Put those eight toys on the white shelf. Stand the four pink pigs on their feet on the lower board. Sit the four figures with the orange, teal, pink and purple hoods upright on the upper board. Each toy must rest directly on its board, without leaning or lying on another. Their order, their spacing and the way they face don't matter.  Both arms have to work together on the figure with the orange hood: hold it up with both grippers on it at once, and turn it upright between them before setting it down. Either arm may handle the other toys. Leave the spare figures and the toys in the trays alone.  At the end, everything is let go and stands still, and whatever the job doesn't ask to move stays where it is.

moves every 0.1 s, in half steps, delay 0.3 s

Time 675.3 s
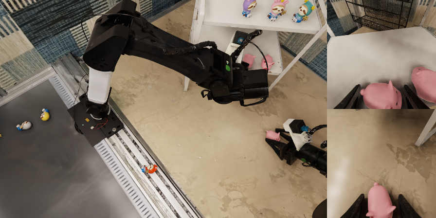C565 R592675307448553567579499562048 L551635356529541586595500468060

R502498501501500498492 L495490504
R502498501501500498492 L495490504
R502498501501500498492 L495490504
R502498501501500498492 L495490504
R502498501501500498492 L498490503
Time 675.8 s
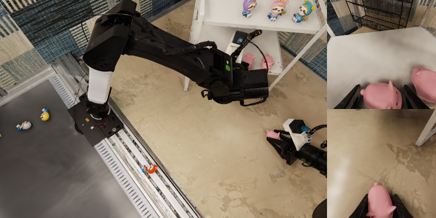C565 R592675307448553567579499562034 L551635356529541586595500468060

R502498501501500498492 L498490503
R502498501500500500495 L498490503
R500498500500500500495 L498490503
R502498501500500500506 L493488492504502498500
L492486481504506498500
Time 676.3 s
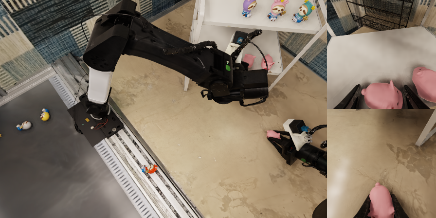C565 R592675306448553567579499562029 L550635356529541586595500468060

L483482460504512498500
L475478444504518498500
L463478422500526500500
L455480417496530502500
L464482441494522501500
R502488501502500497500 L458492446491524506500
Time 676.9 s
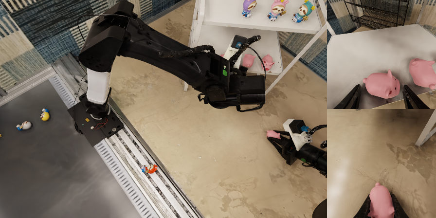C565 R592675306448553567579499562029 L548635347536541584592501460060

R502476501505500494500 L449506445489526512500
R502474501505500494500 L449512452489524514500
R495456504506502492500 L447514443486528515500
R487438508510504490500 L443520443484530518500
R487432510511504488500 L443524450486528519500
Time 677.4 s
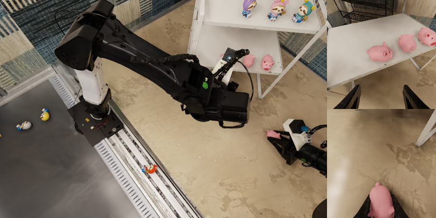C565 R592675306448553567579499562029 L541635337545547576585502448060

R476416522514508488500 L442524444484530521500
R467412530514512488500 L439528442484532521500
R464422528512512491500 L442528447486530519500
R461422538513516492500 L441526449486530519500
R462426541512522494500 L444526451486528519500
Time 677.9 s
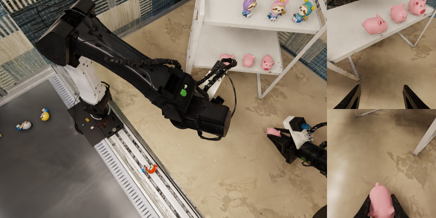C565 R587667307451552570581497559029 L532639327551559563575504434060

R453430543511526496500 L442528447484530521500
R454424548512528494500 L441530446484532521500
R461420553513532492500 L439530447484532521500
R465420554513534492500 L439530447484530521500
R485434544512530491500 L453522463488524516500
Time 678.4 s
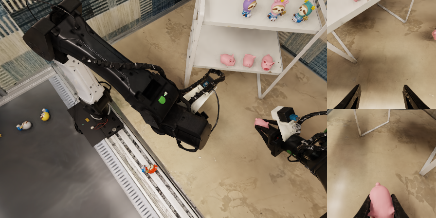C565 R573657312454548575585498553029 L523644316553570547563505422060

R488432543514532491500 L453522463488524516500
R483430542513534492500 L450524460488526516500
R467424545515534494500 L443526450487530518500
R477426540517528490500 L453520463489524514500
R482422541519532492500 L453522463489524514500
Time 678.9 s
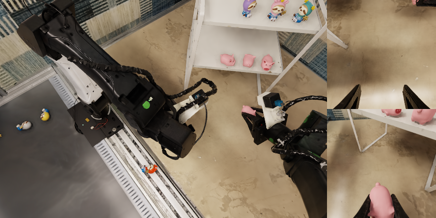C565 R563650319462547580590500543029 L514649308551579533551503414060

R484422541518536493500 L450524460488524516500
R472414544519538494500 L443528453487530518500
R480418537520532493500 L453522463489524514500
R484414538522534494500 L453522463486524515500
R486408542524538495500 L452522457485526514500
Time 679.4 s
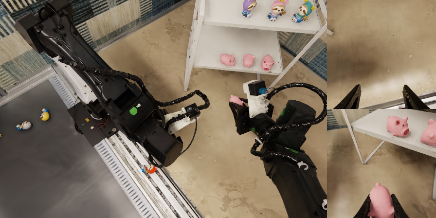C565 R550643325469546583594501534029 L506653299547586521538501408060

R475396546525540496500 L444526448482530517500
R483394542528532493500 L457518458486524512500
R492384554532534494500 L453520453483526512500
R499388559531536496500 L449522447482528514500
R495392561530534497500 L446526445481530516500
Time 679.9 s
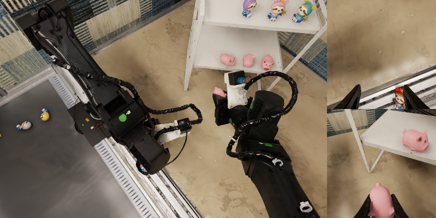C565 R538639330477547585597503525029 L498657292540591509526498403060

R493412560524528498500 L451522449482528514500
R506438552520526497500 L459518454482526511500
R518454546517526498500 L463516460484522511500
R518456539517522498500 L468514466487520508500
R515448536517520498500 L473512470488518506500
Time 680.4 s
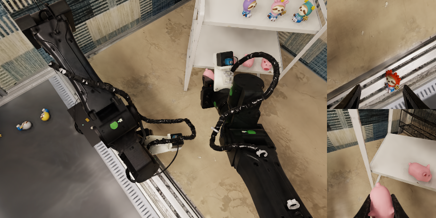C565 R532629339486541590599501515029 L490662283531595496513491401060

R516444535520516497500 L476512475491516506500
R518444533520516497500 L478512479491514506500
R518450533518514496500 L478512479492514504500
R518452533518514496500 L477514480492516504500
R516450532519512494500 L479512482495514504500
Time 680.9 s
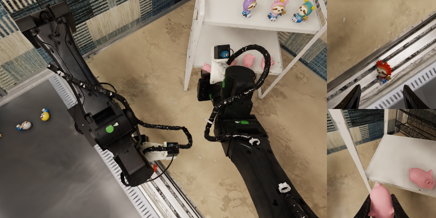C565 R532630342489542590599502512029 L486663280527596489508487401060

R516448525519512494500 L485510486495512504500
R516448519521512496500 L488508489496510502500
R516444519521512496500 L492506491496508499500
R517444518521512496500 L492506494497508500500
R514444518521512496500 L492506494497508500500
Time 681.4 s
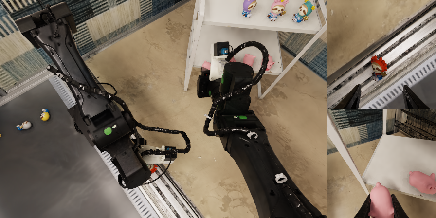C565 R532631345490542590599502511029 L484664278524596487505485401060

R514444518521512496500 L492506494497508500500
R514444518521512496500 L491506496497508500500
R517444518521512496500 L492506494497508500500
R517444518521512496500 L492506497498508499500
R515446516520510497500 L492506497498508499500
R512448517520508497500 L492506497498508499500
R512448517520508497500 L492506497498506499500
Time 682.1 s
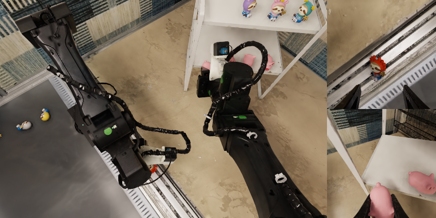C565 R533631345491542590600501510029 L484664277524596486505485401060

R512448517520508497500 L492506497498508499500
R512448517520508497500 L494504495497506500500
R511448516520508497500 L496502495497506500500
R511450516520508497500 L496502495
R510454513517506498500 L495502496
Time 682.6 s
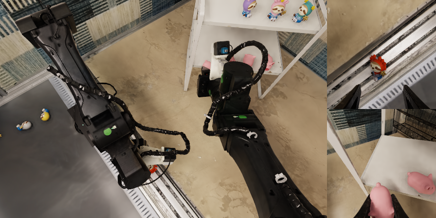C565 R533630345491542590600501509029 L484664277524596486503485401060

R509460512514506498500 L497502498
R507462510514506498500 L497502498
R507464510514506498500 L498502496
R508466509514506498500 L498502496
R507466508514504498500 L497502498
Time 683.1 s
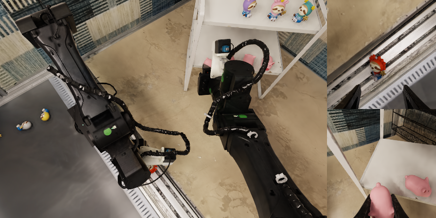C565 R533628346492540591600500508028 L484664277524596486503485401060

R507466508513504500500 L497502498
R507468508513504500500 L498502496
R507468508513504500500 L497502498
R505488524506502499500 L510514500505496504500
R504506538503502500500 L520524503510492507500
R504512538500502500500 L522522501510492507500
R507516538 L526518499508490506500
R508504536 L524514495506492505500
R508490536508502499500 L521516496506494505500
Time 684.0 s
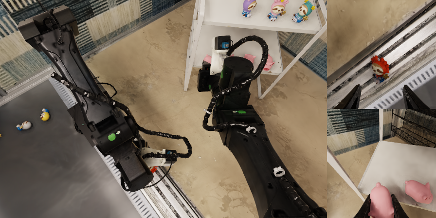C565 R533630350493541591600500508028 L485669279520598493505491401060

R510490530508502499500 L514518498506494505500
R509492524507502500500 L511514498505496504500
R511492526508502499500 L511512496505496504500
R509494522507502500500 L511508496
R510498520506504499500 L511508496503496502500
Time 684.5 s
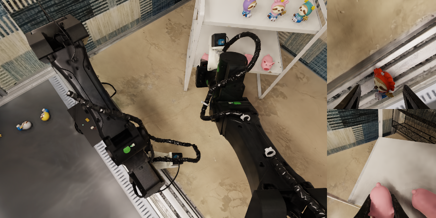C565 R533634355493542590600500508028 L487673279515599499509498400060

R508502519 L510508497
R511504516 L508506496502496501500
R513506512 L507502498
R513508510 L507498498
R513508510 L508494496
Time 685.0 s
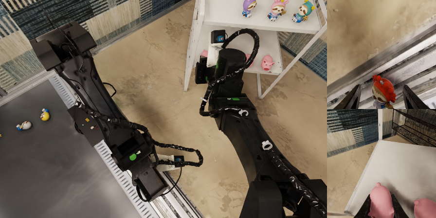C565 R533633358492540591600500508028 L488676278513599503509501400060

R512508507 L508494496
R512508507 L508494496
R512508504 L507496498
R512508504 L506496499
R512508504 L504496498
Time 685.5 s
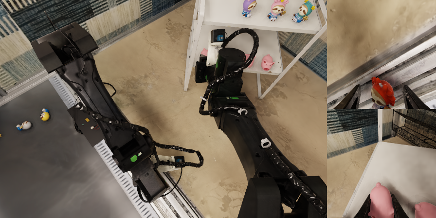C565 R533633359492540591600500508028 L488677278513599503509502400060

R514508505 L504496498
R514508505 L504496498
R510508503 L504496498
R508508503
R508508503
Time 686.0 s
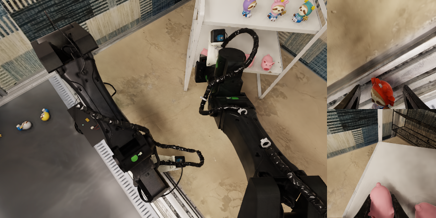C565 R533633359492539592600500508028 L488676278513599503510501400060

R509508502
R509508502
R509508502
R509508502
R509508502
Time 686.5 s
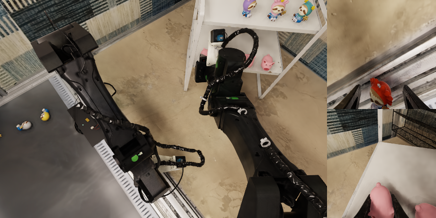C565 R533633359492539592600500508028 L489676278514599502511501401060

R506508502
R504508501
R503508500
R503508500
R503508500
R504508498
R504508498
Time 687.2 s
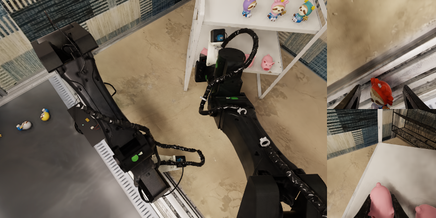C565 R533633359492538592600500508028 L489676278513599502511501401060

R504508498
R503508500
R503508500496500499514 L500502500500502500495
R504508498496500499513 L500502500500502500495
R504506498496500499508 L500500500500500500492
R504500498 L500500500500500500492
R504500498 L500502500500500500492
L500500500500502500492
R504500498 L500500500500502500492
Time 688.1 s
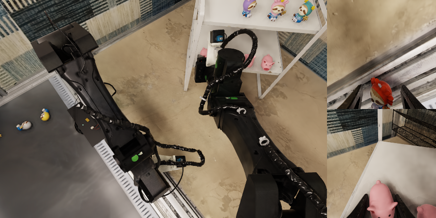C565 R533635359492539592600500508040 L489676278513599502511501401050

R504500498 L500500500500500500492
R504500498 L500502500500502500492
R504500498 L500500500500500500492
L500500500500500500492
L500502500500500500492
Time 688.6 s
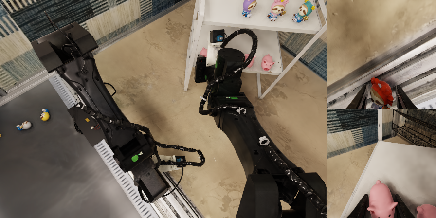C565 R533635359492540591600500508040 L489676278513599502511501401036

L500500500500502500492
L500500500500502500492
L500500500500502500495
L500500500500500500495
R502496487 L500502500500500500506
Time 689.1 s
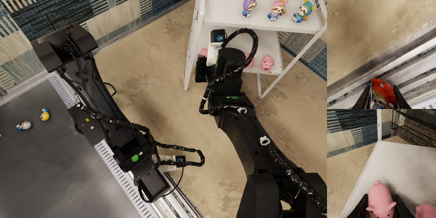C565 R533635359493540591600500508040 L489676278513599502511501401028

R502494477
R505490454
R507484430497502500500
R512476414497506500500 L500490500497502498500
R517470410497508500500 L500480500492500494500
R515466426502508501500 L500478500492500494500
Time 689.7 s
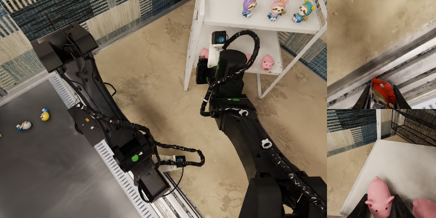C565 R535635355493541591600500507040 L489676278513599502511501401028

R525456429503514502500 L504464501486500489500
R531448431506518502500 L504458505481500488500
R535444429506520502500 L504456508480500487500
R542440427506522502500 L508454509477498488500
R545444426505524504500 L511454508473500490500
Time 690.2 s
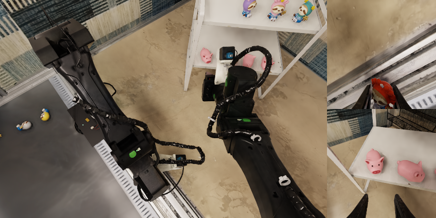C565 R539634339498547588600500502040 L490672277517598497512495401028

R547452423502526504500 L514454508468500489500
R533464445502518504500 L509466502476502492500
R533468445500518503500 L512468497474504491500
R535470439500520503500 L518468499470504490500
R543466425498524503500 L526460502465502486500
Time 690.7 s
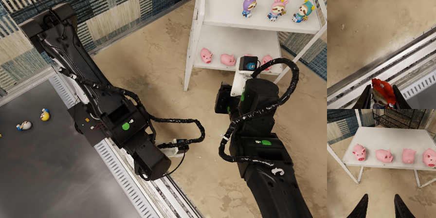C565 R548625326510548587599500489040 L493662281525596484516480403028

R531464441503520502500 L520464497471504488500
R533464442503520502500 L520462490470506487500
R535472439500520503500 L522464491468506489500
R545470426498524503500 L530456497464502485500
R533472442502520501500 L522460491469504484500
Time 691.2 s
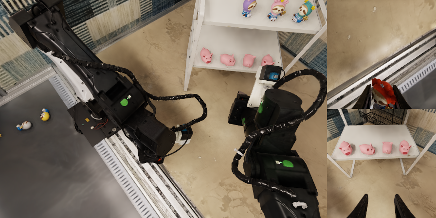C565 R555621316519551584598500478040 L497657283529592473519466408028

R531470441502518501500 L522458487468506483500
R535470439500520503500 L524456488466506485500
R547466427499524502500 L534450495462504481500
R532464447504518501500 L524456491469506482500
R529456447506518499500 L527450488464506481500
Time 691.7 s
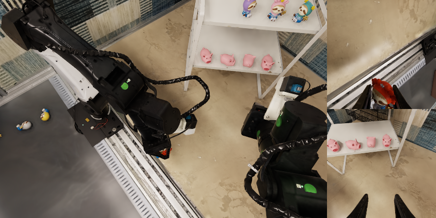C565 R564618302529557577594499465040 L502651287535585460523451416028

R533452445506518499500 L533440490458506479500
R531452451506518499500 L533442492461504478500
R528450456508516499500 L536432492456504475500
R520456463507512498500 L537424490452506471500
R514464475508510499500 L547414497446502469500
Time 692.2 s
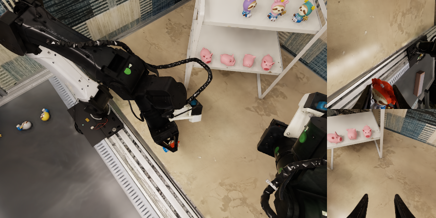C565 R571616292537560571589498455040 L508645290541576449526437427028

R507466488508506499500 L548406499441502469500
R498468499511502498500 L548400496440504467500
R499468502512502497500 L546396495439504465500
R500468503512502497500 L544398495442504467500
R502468504514502495500 L538406493447506468500
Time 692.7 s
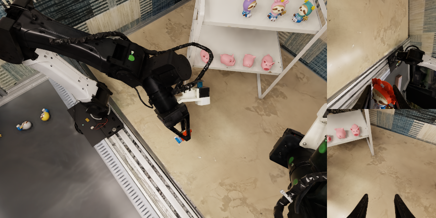C565 R573614287540562568587498451040 L516636294551556435524418448028

R501466506514502495500 L530414493456506469500
R501466506514502495500 L523424492462506471500
R501466506514502495500 L516428492469506472500
R501466506514502495500 L513436492475506474500
R501466506514502495500 L509442494479506474500
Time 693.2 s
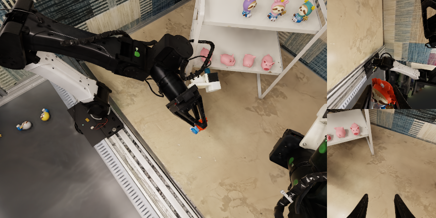C565 R573614286540562567587498451040 L525625296560531426519405475028

R501466506514502495500 L506450495482508477500
R501468506514502495500 L504454495484506478500
R501472506512502497500 L501456496486506479500
R502478507511500498500 L501456496487506478500
R502486507508500499500 L498460496490506480500
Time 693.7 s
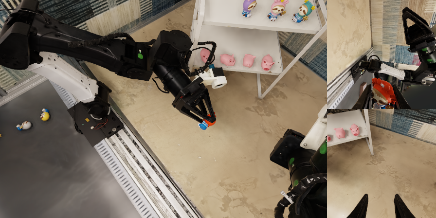C565 R574613286541561568586498450040 L528620297563519425515402487028

R501488508506500499500 L496466495493506480500
R498488509506498499500 L492472491496508482500
R498488509506498499500 L490474493499508482500
R500490507 L490478493499508482500
R498492509 L490478493500508483500
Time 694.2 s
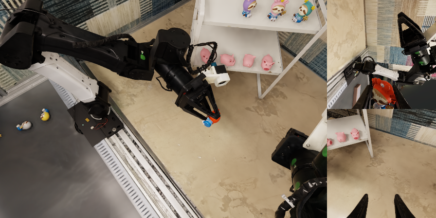C565 R574611286542559569586498449040 L530617298564514424513401493028

R498492509 L490478493500506483500
R498492509 L490478493500506483500
R500492507 L490478493500506483500
R500492507 L490478493500506483500
R500492507 L490478493500506483500
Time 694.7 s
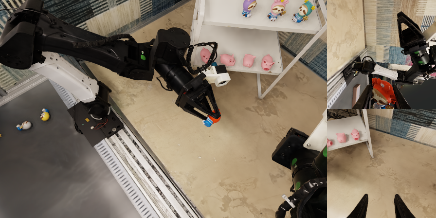C565 R574611286542559569586498449040 L530617298564513424513401493028

R497492508 L490478493500506483500
R497492508 L490480493499506484500
R497494508 L492480494500506487500
R498494506 L494482495501504488500
R499494504 L495484496500502490500
R499496504 L497484498500502490500
R499496504 L497484498500502493500
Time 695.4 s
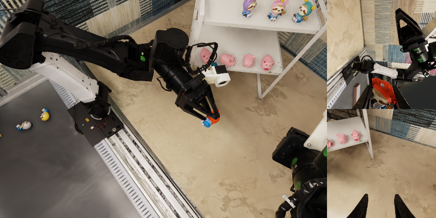C565 R574611286542559569586498449040 L529616297562511423509401493028

R498496506 L497486498500502493500
R498496506 L497488498500500493500
R498496506 L498488499500500493500
R498496506 L498488499500500493500
R496496505 L498488499500500493500
R496498505 L498488499499500494500
R496498505 L498488499
R498498503 L497490498
R493498502506496502500 L497490498
R488500503512492504500 L497488498
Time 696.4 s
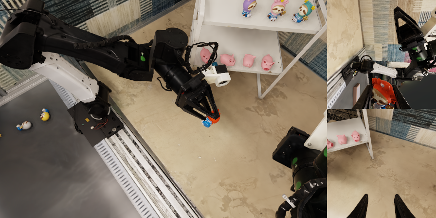C565 R574610287542558570586499449040 L529616297562510422508401493028

R476502502520486507509 L498488499502500494500
R467512500526480509509 L498488499500500493500
R460518500530472513513 L498488499500500493500
R454518505536466512509 L498488499500500493500
R448512509540460510513 L498488499
R442506511541456508509 L498490499
R439502512542454507513 L497490498
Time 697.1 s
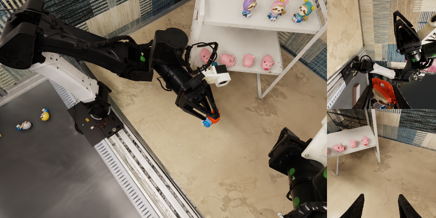C565 R570611285533547582590509458056 L529616297562510422508401493028

R437500511544452505509 L497492498
R434500508542450501505 L497492498
R435498507541448498500 L497492500
R432496504542448494500 L497490500
R433498500542446491500 L498490499
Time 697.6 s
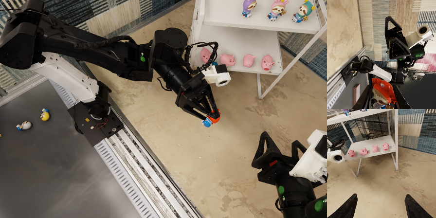C565 R561614285511527596596521483073 L529615297562510422507400493028

R432498497540446487500 L498490499
R435496494536446485500 L498490499
R433496493534446481500 L498490499
R434506491532448481500 L498490499
R432508494527448480500 L498490499
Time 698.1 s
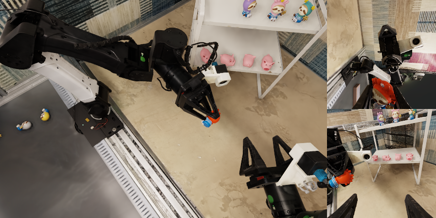C565 R551614285484503599597516516073 L529615297562510422507400493028

R432508497524450481500 L498492499
R445502497519462484500 L498492499
R450506500511468488500 L498496499
R456506499508474493500
R462514507500476497500
